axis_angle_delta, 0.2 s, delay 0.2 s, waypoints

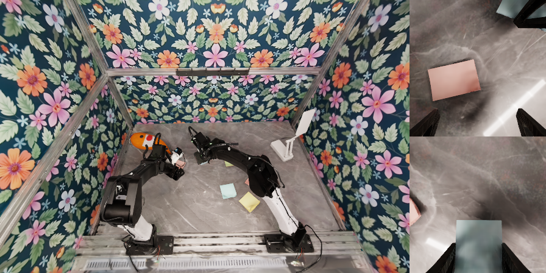R 419 76 55, 39 19 -90, 43 -90 -1, 51. L 351 216 51, 38 -38 -84, -62 -78 7, 93. Camera -122 62 893, 64 0 -77, -1 -100 -1

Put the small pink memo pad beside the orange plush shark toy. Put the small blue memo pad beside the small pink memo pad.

right position: -0.6 2.4 -2.2; rotation: -0.57 0.80 -0.18 1.1; gripper: 4.7
left position: -1.2 -1.6 1.8; rotation: -0.34 -0.67 -0.66 13.3; gripper: 9.4
